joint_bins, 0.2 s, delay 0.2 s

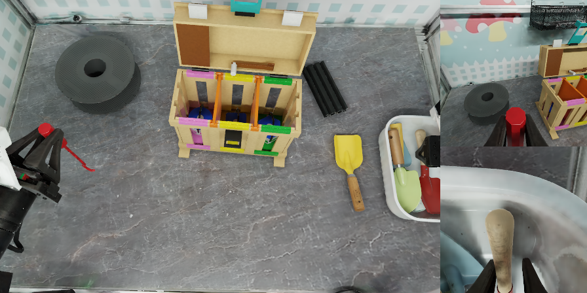R joints -28 113 75 -40 -7 -29, 365 -482 23, 24 -1 -97, 1 -100 1, 30. L joints 5 35 32 -5 20 3, 286 274 286, 96 -25 -13, -25 -97 0, 18. Camera 122 1 729, 33 2 -94, 3 -100 -1

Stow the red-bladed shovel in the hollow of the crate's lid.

128 128 128 128 128 128 86 128 128 128 128 128 128 0
